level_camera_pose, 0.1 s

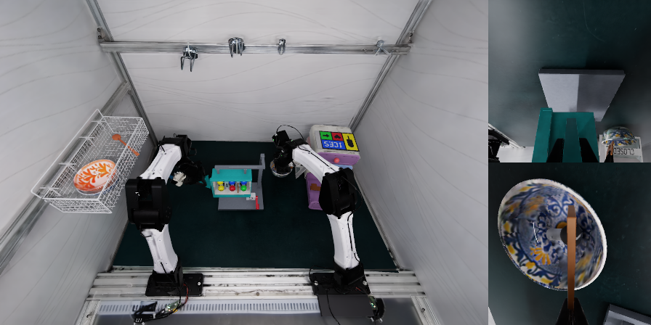R 184 771 617, -4 94 34, 6 35 -94, 3. L -167 721 488, 42 91 -1, -1 2 100, 10. Camera 865, 1 76 64, 100 -1 0
R546693404496594534506535406003 L458680372542591499499502600010

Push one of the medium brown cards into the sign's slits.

R546686402496593537506537407000 L458680372542591499499502600000
